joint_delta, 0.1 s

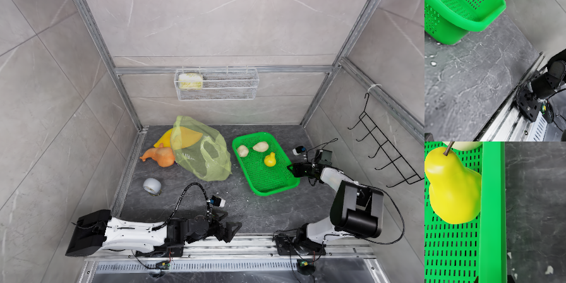R joints -20 87 45 -17 -31 -22, 353 -345 82, 59 32 -74, 26 -94 -21, 16. L joints -83 53 13 20 -15 -44, 77 -1 144, 35 -87 -33, -63 -49 60, 93. Camera -123 76 883, 64 0 -77, -1 -100 0

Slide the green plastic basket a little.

R504486484517518522495 L500500500500500500501
